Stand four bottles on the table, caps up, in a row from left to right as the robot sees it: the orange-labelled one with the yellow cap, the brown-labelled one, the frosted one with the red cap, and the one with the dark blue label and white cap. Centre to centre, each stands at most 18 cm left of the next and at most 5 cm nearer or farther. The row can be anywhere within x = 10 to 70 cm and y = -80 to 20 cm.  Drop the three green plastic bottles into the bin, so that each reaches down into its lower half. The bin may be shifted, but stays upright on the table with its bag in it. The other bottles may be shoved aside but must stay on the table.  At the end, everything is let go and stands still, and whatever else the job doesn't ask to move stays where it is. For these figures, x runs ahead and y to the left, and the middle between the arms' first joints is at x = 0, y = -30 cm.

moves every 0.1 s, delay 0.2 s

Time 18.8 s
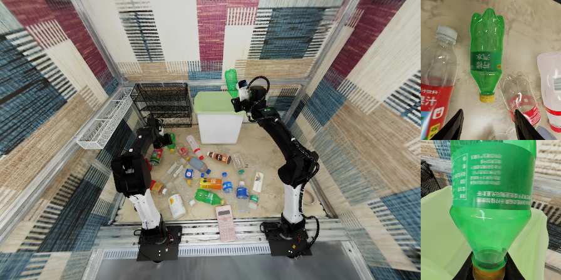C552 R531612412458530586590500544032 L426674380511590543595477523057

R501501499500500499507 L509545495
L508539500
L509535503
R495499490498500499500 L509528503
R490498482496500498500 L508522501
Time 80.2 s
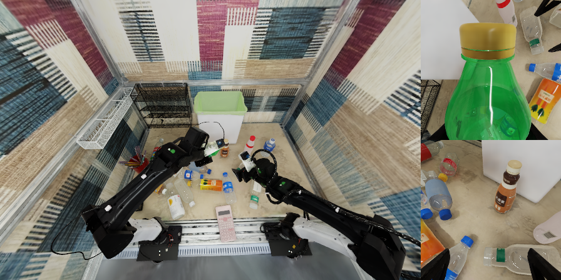C552 R536662335451552569580495560090 L495632339539574555537541417061

L513455540510495480500
L513453541510495480500
L513453541510495479500
L512452542511495479500
L511453542511495479500
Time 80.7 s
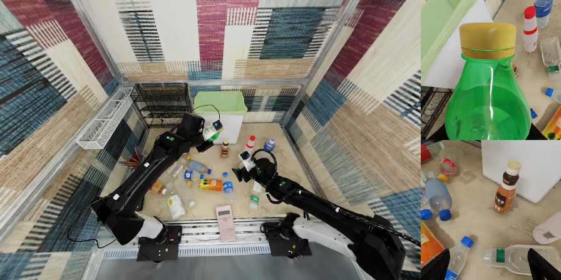C552 R536662335451552570580495560090 L496621354545564563552539424061

L511452542511496479500
L511452542511496479500
L510451542512496479500
L509452541512496479500
L508453542512495479500
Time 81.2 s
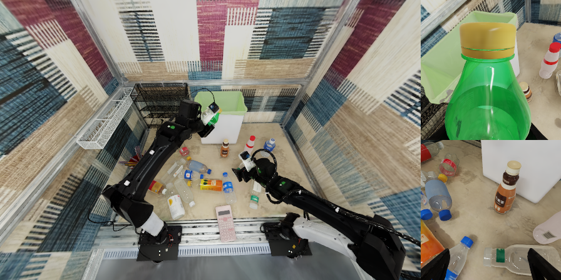C552 R536662335451552570580495560090 L497611370549550571565534432061

L508454543512495479500
L507455543513495479500
L506459544513495478500
L505462545513495478500
L505465546513495478500
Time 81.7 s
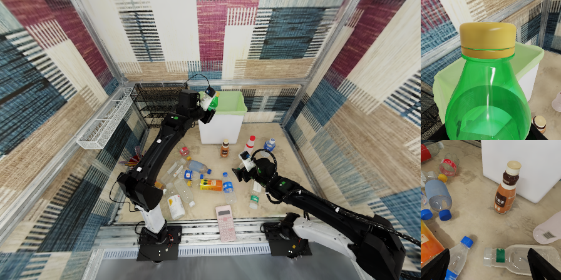C552 R536662335451552570580495560090 L498603387550535579576525440061

L505467546514495477500
L504470531512497482500
L503472528512498483500
L502470525513497484500
L501468526514497484500
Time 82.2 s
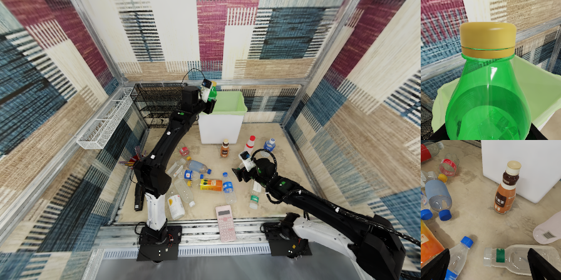C552 R536662335451552570580495560090 L498601404549521585585513448061

L501473519511498487500
L501477516510498488500
L500477514510498489500
L500477514511498490500
L499478513510498490500
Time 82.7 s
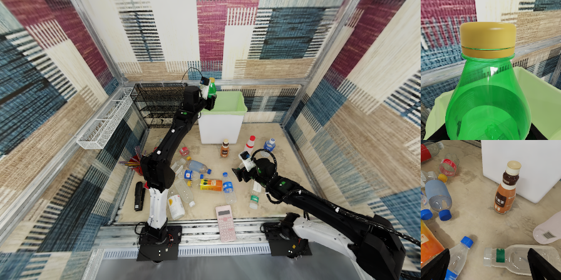C552 R536662335451552570580495560090 L499600412548511587587506452061

L498479512510498491500
L498479511509498491500
L498478510510498492500
L499478510510498492500
L499479507509499493500
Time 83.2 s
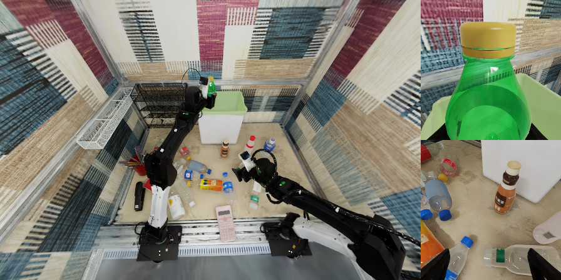C552 R536662335451552570580495560090 L498601416546505589589501454061

L499479505508499494500
L499479502507499495500
L499478501508499496500
L500479501507500496500
L500481501507500496500
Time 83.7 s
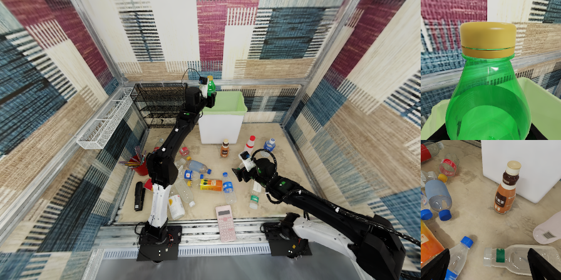C552 R536662335451552570580495560090 L498600418545502589589500455061

L500483501506500497500
L500489500504500498500
L500494500
hold
L500502501
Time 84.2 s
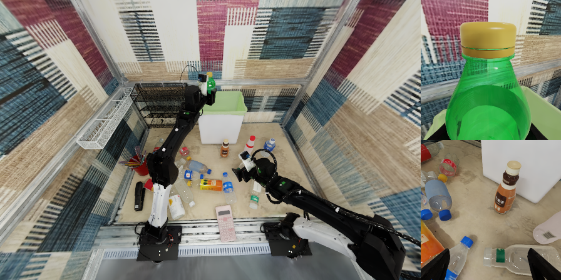C552 R536662335451552570580495560090 L498595418545495589589500455061

L500503501
L500503500
hold
hold
hold
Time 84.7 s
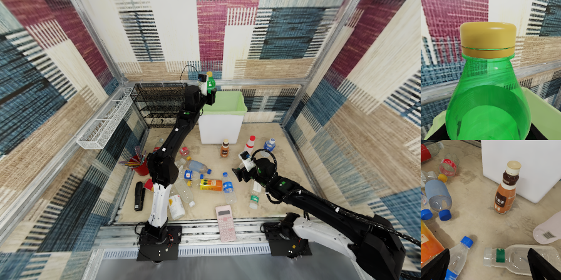C552 R536662335451552570580495560090 L498595418545495589589499455061

L500501500500500500533
L500501500500500500533
L500501500500500500520
L500502500
L500503500
L500503500
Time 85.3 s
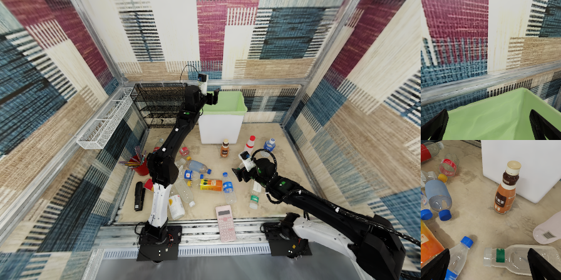C552 R536662335451552570580495560090 L498595418545494589589500455093

R487502495498497493500 L496491489
R475503490496494486500 L492479478502500499500
R466506485495491480500 L488467467504500499500
R466510481494491476500 L485447459509500497500
R472516480493492473500 L484433455513500496494
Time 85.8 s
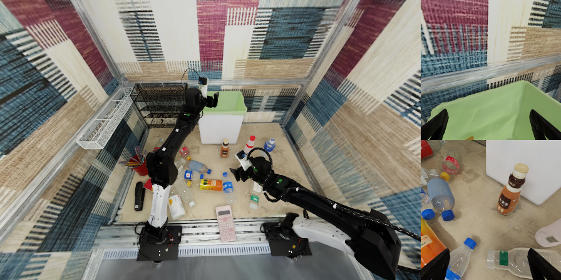C552 R530660334451556567577492563090 L498601417545500589589499455093

R475518479493493472500 L484433455514500495494
R477518479494493472500 L484443457512500496489
R478518478494493472500 L485453459510500497489
R478518478494492471500 L486459460508500497489
R479518478494492471500 L486460460508500497489
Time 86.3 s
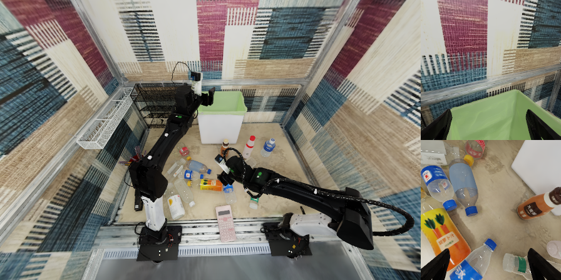C552 R513661328460572557563477574090 L493584403545489589589500455082

R480518477495492471500 L486459459509500497489
R482518476495491470500 L485458458509500497489
R483518475495491470500 L485458457509500497494
R484517476496491470500 L485460457509500497500
R498515481497494476500 L489470469507500498500
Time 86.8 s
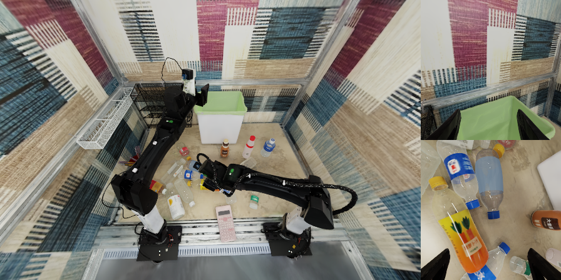C552 R496664322475584549545466583090 L488573390544482588589501455062

R502515482497494476500 L490474472506500498500
R504514483497494477500 L491478475505500498500
R496511484498493479500 L492482476504500499500
R502513484498494482500 L493482479504500499500
R507513485498494482500 L494484483504500499500
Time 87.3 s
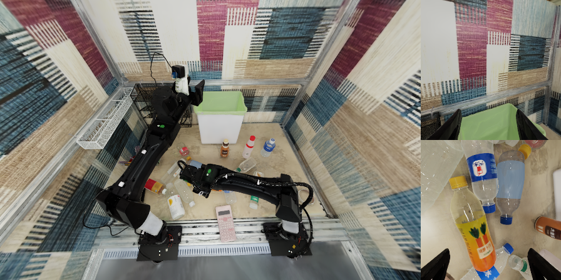C552 R487666317489589544530460587090 L484564379544474586589502455062

R508511487499495483500 L496489488
R504509489499495485500 L497493492
R504511488499495485500 L498494493
R506511488499496486500 L498493493
R506511489499496486500 L498493493
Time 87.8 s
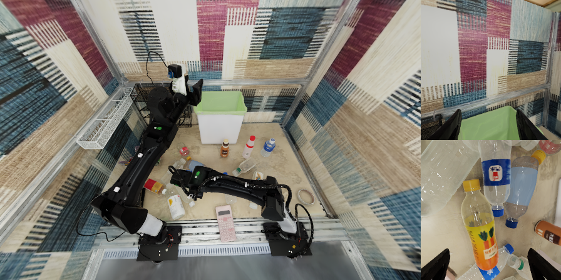C552 R482667314496590543520459589090 L483561376543472585589502455062

R507510489499496486500 L498494494
R506509490499496487500 L499497496
R510509491500497488500
R512509492500497489500 L501503502
R513508493500498490500 L501504503
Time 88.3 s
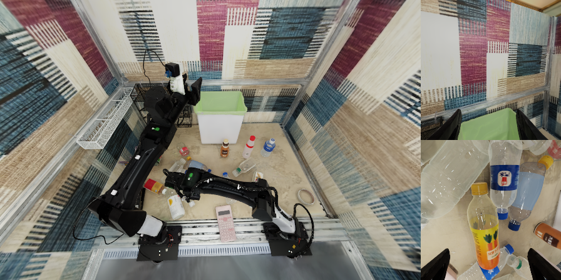C552 R479668312500591542515459590090 L482558374543470585589502455062

R511508494500498491500 L501504503
R510508494500498492500 L501503502
R509508495500498492500 L501503502
R508508495500498493500 L501503502
R506507497500499495500 L501503502
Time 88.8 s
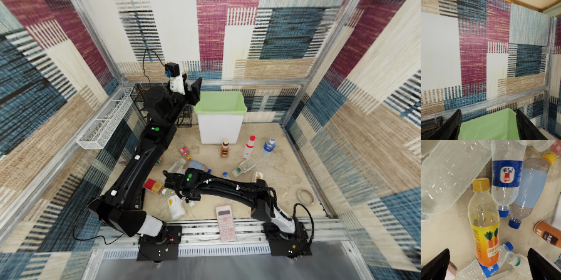C552 R481669311503591542513458590090 L482558374543469585589502455062

R504503499500500497500 L501503502
R503502500 L501502502
R502502500 L501502502
L501502502
L501502502
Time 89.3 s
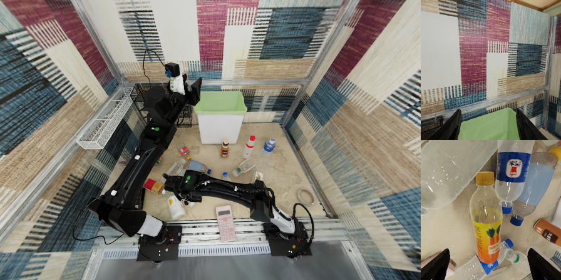C552 R482670310507591542509458590090 L482559374543470585589502455061

L501501502
L501501502
hold
hold
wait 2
L500498499
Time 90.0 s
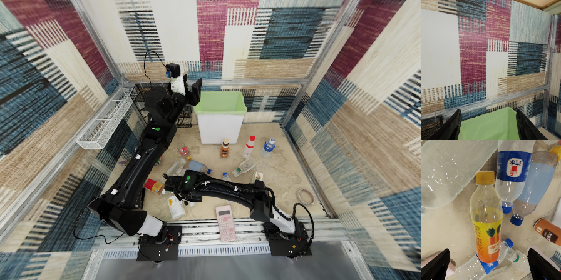C552 R482670310507591542509458590090 L483559375543471585589502455061

L500498499
R501513505500499500500 L500498499
R501525511500497500500 L500498499
R501533516500496500500 L500498499
R495525520501495504500 L500498499
R491509519501497507500 L500498499
R489505516502497508500 L500498499
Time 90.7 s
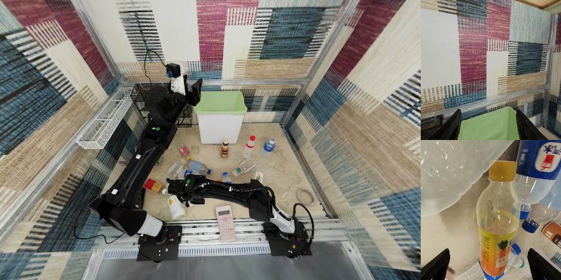C552 R485682311513591540504459591090 L483560375543471585589502455061

R489503513501498507500 L500498499
R492506510501498506500 L500498499
R493501509501498505500 L500498499
R495502508500498504500 L500498499
R495500508500499504500
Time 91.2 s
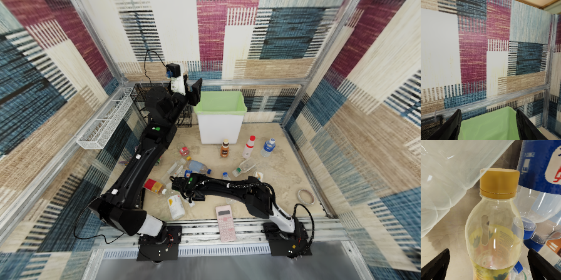C552 R485689315510590541504458591090 L483560375543471585589502455061

R496501508500499504500
R496502507500499503500
R496503506500499503500
R497504506
R498505506
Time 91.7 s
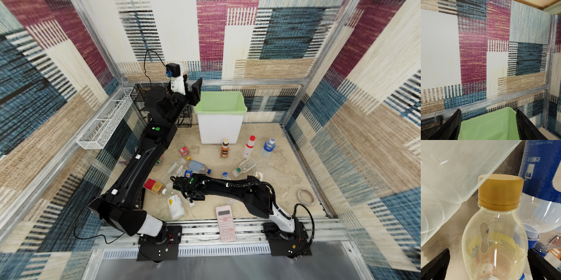C552 R484691317508590542504457590090 L483559375543471585589502455061

R501504505
R502503505
R504502504
R504502503
R504502503
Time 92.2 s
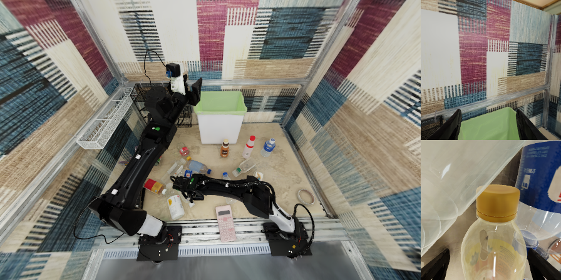C552 R482692318505590543505457590090 L483559375543471585589502455061

R504502503
R504502502
R504502501
R503501499
R503501498
R502501498
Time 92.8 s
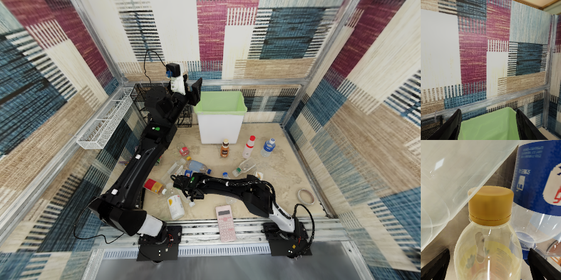C552 R482693319504590543505457590090 L483559375543471585589502455061

R502501498
R502500498
R502500498
R502500498
R502500498
R502500498
R502500498
R502500498499500499494
R502500498499500499494
R502500499499500499489
R502500499500500499489
R502500499500500499489
R501500499500500499489
